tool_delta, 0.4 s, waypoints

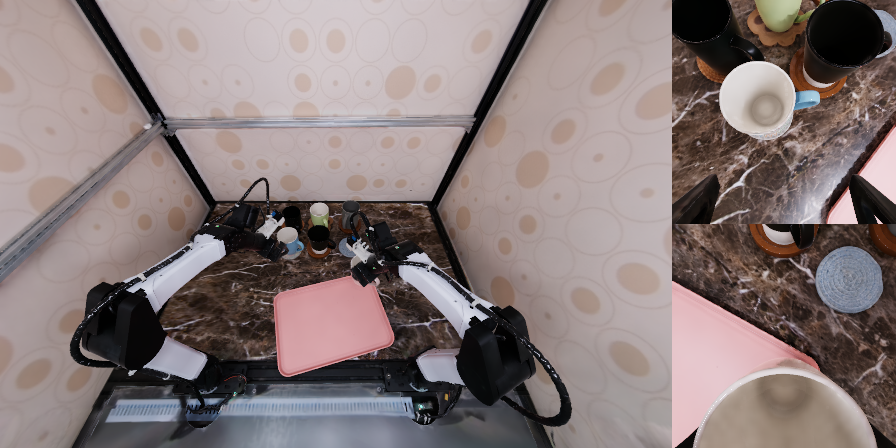R 94 663 355, -30 90 32, 73 0 69, 79. L -214 639 437, 33 83 45, 82 -2 -58, 95. Camera 798, 0 77 64, 100 0 0

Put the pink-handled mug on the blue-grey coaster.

R553531505501506498486 L455470470518501477501
